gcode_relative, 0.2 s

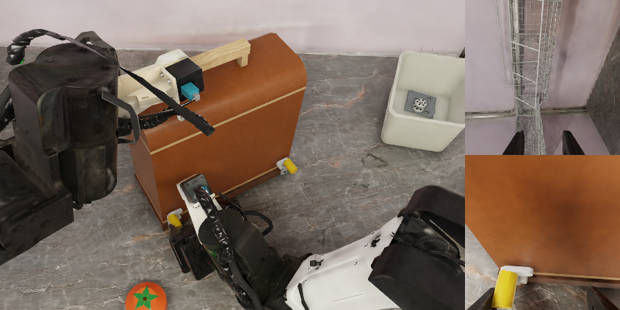R 308 30 46, 75 47 -47, 55 -83 4, 70. L 363 137 335, 98 14 -14, -13 -9 -99, 30. Camera -29 0 681, 59 -4 -81, -2 -100 4

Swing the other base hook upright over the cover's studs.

T1 G91 G1 X-18.6 Y-10.5 Z9.1 A0.0 B-0.1 C0.0 S69.8
T2 G91 G1 X0.0 Y0.0 Z0.0 A0.0 B0.0 C0.0 S30.4
